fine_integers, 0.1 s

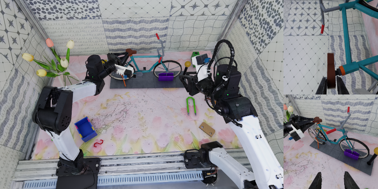R 283 -194 320, 78 50 -38, 48 -86 -16, 30. L 485 57 249, 68 -74 0, -1 -1 -100, 13. Camera -117 2 858, 51 -2 -86, -5 -100 -1
28347,-19404,32043,-22736,-4647,-14482,3018,48457,5680,24883,-7133,17892,-17997,1312

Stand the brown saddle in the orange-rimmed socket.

28354,-19398,32066,-22717,-4653,-14508,2974,48388,5763,24740,-7159,17914,-17984,2914
